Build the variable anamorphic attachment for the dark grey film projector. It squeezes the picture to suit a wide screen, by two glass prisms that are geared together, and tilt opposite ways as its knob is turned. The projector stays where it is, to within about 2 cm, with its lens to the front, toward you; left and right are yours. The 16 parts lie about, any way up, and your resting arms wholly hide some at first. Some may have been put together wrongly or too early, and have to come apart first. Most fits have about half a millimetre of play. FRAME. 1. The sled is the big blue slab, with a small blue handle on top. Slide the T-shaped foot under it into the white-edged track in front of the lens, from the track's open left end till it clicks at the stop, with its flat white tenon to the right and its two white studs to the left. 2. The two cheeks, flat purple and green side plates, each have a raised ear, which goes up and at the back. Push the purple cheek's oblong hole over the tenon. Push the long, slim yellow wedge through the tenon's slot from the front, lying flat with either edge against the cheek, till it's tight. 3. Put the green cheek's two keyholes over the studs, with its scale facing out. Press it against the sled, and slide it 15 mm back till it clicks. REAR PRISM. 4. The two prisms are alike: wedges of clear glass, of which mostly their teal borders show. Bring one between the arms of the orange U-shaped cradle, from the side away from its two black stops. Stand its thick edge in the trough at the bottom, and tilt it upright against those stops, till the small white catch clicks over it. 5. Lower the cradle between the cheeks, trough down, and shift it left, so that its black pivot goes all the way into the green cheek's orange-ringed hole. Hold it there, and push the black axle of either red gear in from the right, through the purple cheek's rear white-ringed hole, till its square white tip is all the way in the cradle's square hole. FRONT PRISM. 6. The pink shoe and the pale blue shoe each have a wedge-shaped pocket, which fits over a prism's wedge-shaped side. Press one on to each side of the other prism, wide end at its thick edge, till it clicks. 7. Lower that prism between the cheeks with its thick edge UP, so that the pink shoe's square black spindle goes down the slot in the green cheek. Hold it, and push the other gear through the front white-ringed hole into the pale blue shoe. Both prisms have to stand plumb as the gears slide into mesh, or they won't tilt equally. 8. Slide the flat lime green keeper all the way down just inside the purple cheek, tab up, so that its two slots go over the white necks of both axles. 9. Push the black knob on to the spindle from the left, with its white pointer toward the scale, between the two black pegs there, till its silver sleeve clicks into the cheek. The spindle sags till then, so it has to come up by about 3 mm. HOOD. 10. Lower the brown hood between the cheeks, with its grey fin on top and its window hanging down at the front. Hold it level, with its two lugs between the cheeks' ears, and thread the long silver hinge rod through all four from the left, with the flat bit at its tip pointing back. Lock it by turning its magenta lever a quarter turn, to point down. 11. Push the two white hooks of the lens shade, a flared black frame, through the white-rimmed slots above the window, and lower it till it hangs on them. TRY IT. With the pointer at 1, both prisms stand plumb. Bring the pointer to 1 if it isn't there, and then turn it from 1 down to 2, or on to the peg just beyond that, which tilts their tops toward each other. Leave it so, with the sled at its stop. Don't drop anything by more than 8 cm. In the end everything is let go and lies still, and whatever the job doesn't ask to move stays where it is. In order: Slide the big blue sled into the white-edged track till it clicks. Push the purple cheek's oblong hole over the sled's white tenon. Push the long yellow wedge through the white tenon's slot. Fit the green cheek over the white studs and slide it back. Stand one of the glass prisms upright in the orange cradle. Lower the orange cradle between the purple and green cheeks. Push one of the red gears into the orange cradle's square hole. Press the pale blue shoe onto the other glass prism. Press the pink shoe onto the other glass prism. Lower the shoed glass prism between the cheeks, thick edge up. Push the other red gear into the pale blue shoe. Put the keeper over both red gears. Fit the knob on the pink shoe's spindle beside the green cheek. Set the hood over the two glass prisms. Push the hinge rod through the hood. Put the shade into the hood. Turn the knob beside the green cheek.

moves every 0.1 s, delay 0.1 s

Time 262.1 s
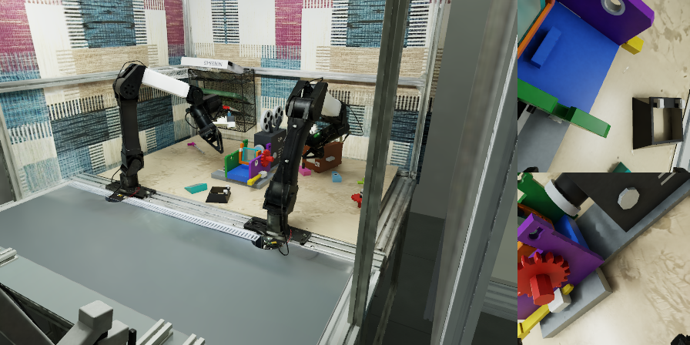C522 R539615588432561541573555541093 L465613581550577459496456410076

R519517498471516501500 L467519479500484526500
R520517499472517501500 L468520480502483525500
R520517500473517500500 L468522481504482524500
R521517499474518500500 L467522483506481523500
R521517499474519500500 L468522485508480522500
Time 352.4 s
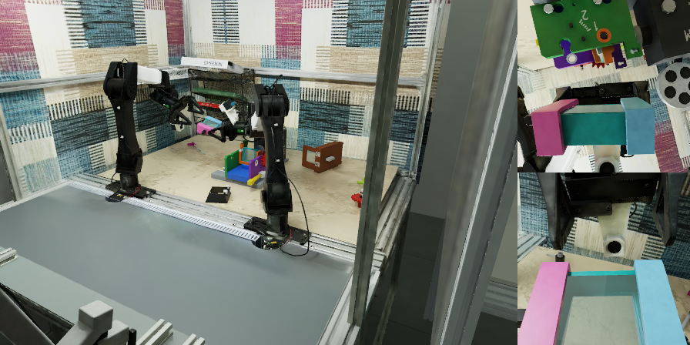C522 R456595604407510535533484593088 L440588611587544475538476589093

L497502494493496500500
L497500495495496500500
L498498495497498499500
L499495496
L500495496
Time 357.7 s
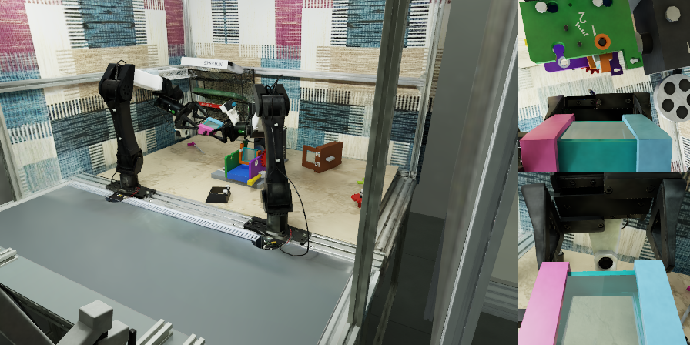C522 R457596605407511536534485593088 L446593609588542479532480592093

R496496499 L508504490
R494494499 L507503490499503499500
R493494499 L506502490498503499500
R493494499 L505502490498503499500
R493494499 L505502490498503499500
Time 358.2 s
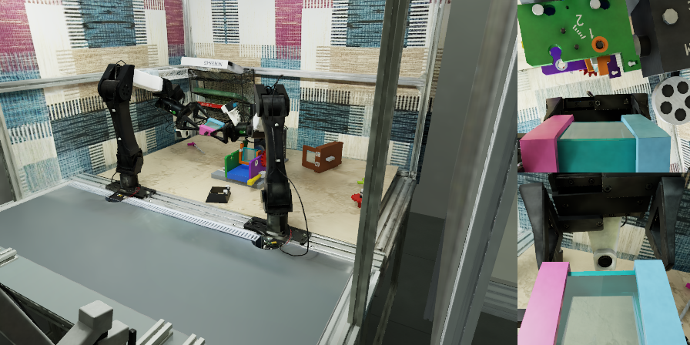C522 R458596605407511536534485593088 L447593609588543480531479593093

R493493499 L505502490498503499500
R493493499 L505502490498503499481
R493494499 L505502490498503499481
R492493497502498501490 L505501491499503498490
R490493496502497501490 L505500492499502498500
R490493496502497501490 L505500492499502498500
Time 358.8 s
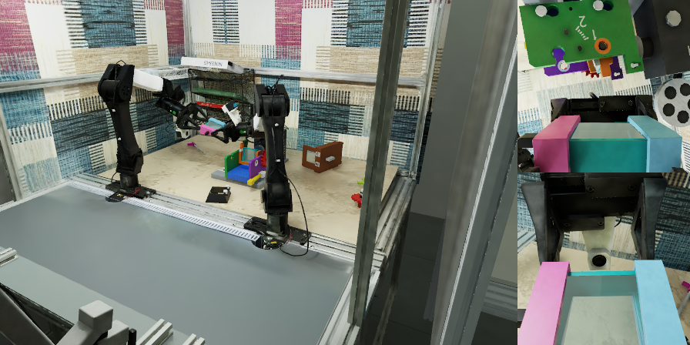C522 R459596605408512538536485592088 L447594609588544479532480593075

R490493496502497501490 L504500493499502498500
R490493496502497501490 L505500492499503498500
R491493496502497501490 L505500492499503498500
R491493496502497501490 L505500492499503498500
R490493496502497501490 L505500492499503498500
R490493496502497501490 L505500492499503498500
R491493496502497501490 L504500493499503498500
R491493496503497501490 L505500493499503498500
R490493496503497501490 L505500492499503498500
R490493496502497501490 L505500492499503498500
R490493496502497501490 L505500493499503498500
R490493496503497501490 L504500493499503498500
R490493496503497501490 L505500492499503498500
R490493496502497501490 L505500492499503498500
R490493496502497501490 L505500493499502498519
R491493496503497501490 L505500493499503498519
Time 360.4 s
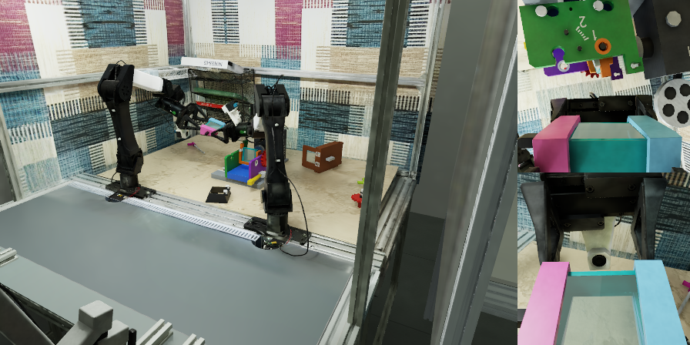C522 R459597605408512537535486592088 L447594609588543479532480593079

R491492498503498501490 L504500491498503498510
R492492500503499501490 L503501490497503499500
R492492500503499501490 L503501490497503499500
R492492500503499501490 L504501490497503499500
R492491500503499501490 L499499492497502499500
R492492500503500501490 L495497494497502499500
R493491500504500501490 L495497494497502499500
R494492501503500501490 L493495495497502499500
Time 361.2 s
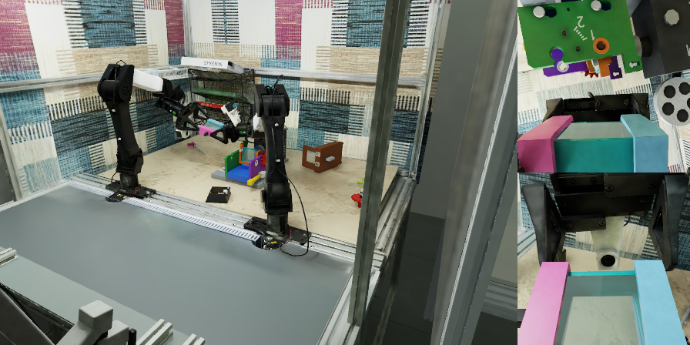C522 R458597604407512535533486593088 L447594609588543479532479592093

R497492502503500501490 L493494497497501498500
R499493502 L492494498497501498500
R500495502 L492494499498501498500
R502496503 L492494500
R504497503 L491494501
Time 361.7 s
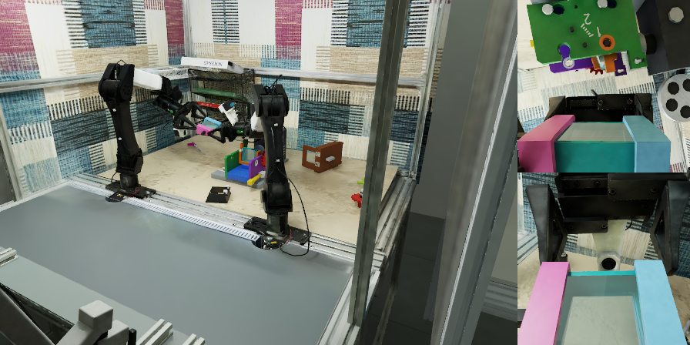C522 R455595603407510534532484593088 L445592608587543477534479592093

R505499503 L492495500
R506503502 L494496500
R506506501 L496496498
R506506501 L497496499497499499500
R504506501 L497496500497499499500
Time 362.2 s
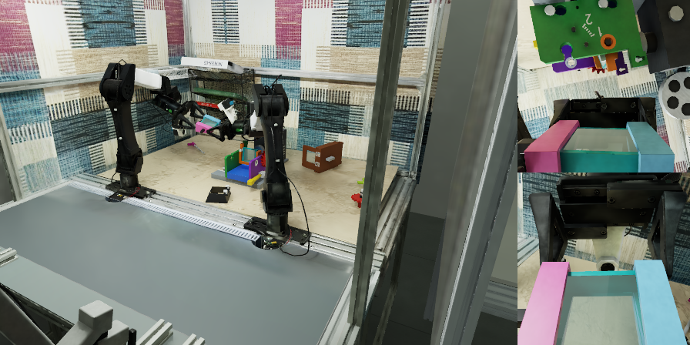C522 R455593604406509534532482593088 L443592608587543477535479591093

R503506500 L497496500
R502506500 L498497501
R501505499 L498498500
R500504499
R500504499
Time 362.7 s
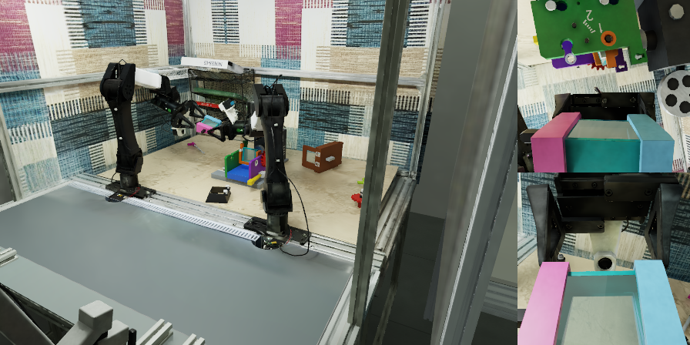C522 R455594604407509534533483593088 L443591608588542476534480592093

R500503499
R500502499
R500502499
R500502499
R500502499
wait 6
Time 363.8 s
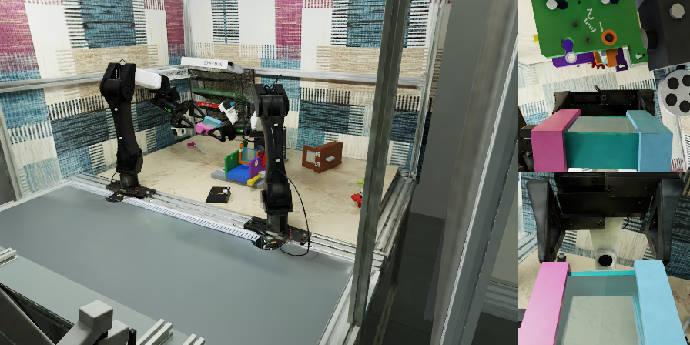C522 R455594604407510534533484593088 L443591608588542476534481592093

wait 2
L502501498
L504502496500500499500
L505502496
L504503495
L502501494
L502500493
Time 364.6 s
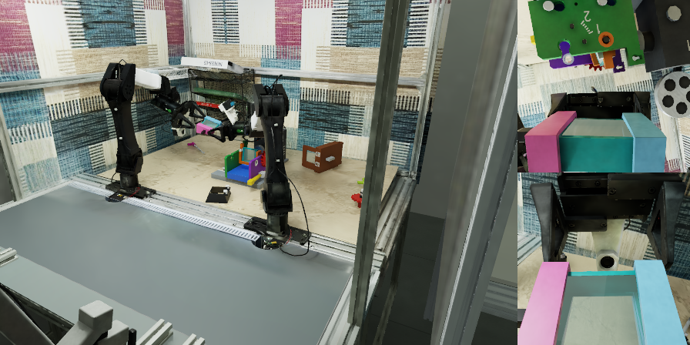C522 R455594604407510534532484593087 L443592609588541477533481592093

L502500493
L502500493
L502499494
L501499497
hold
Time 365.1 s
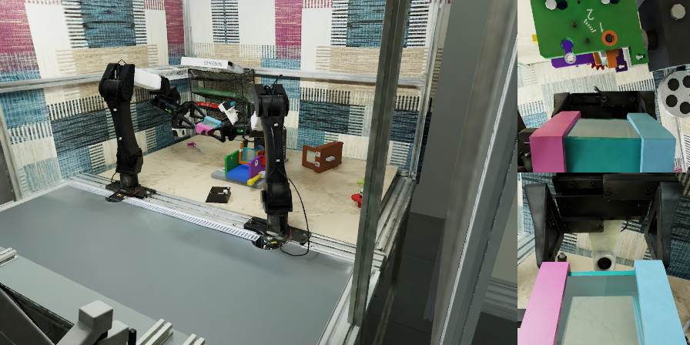C522 R455594604407510534532484593087 L443591608588541477533481592093

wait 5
L500500499
hold
hold
hold
hold
L502500499
L504501499500499500500
L505502499
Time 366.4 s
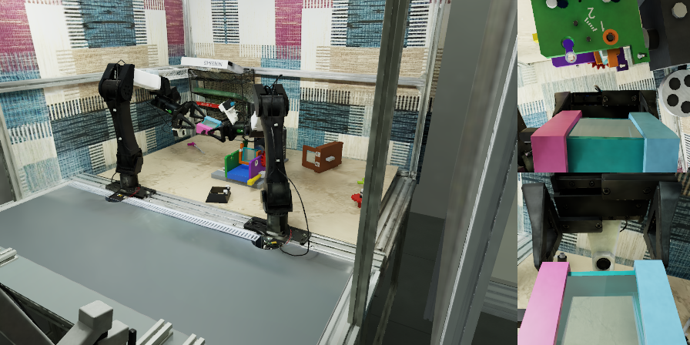C522 R455594604407510534532484593087 L444592607588541477533481592093

L506503500
L506503501
L507504501
L506504501
R498499499 L507504500
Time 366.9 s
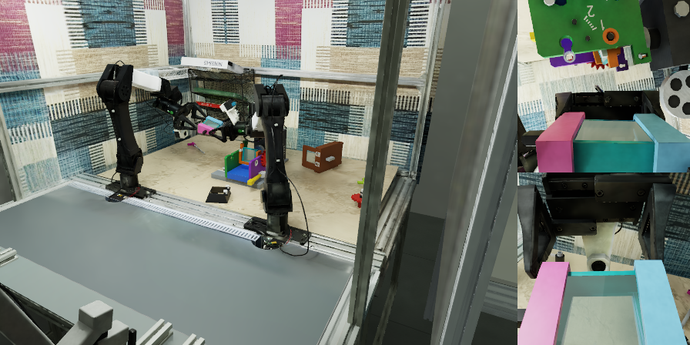C522 R457595604407510535533484593087 L446592606589540477532481593093

R497499499 L507505499
R496498499 L508505498
R495498498 L507504498
R495497498 L505504498
R495497498 L505503497
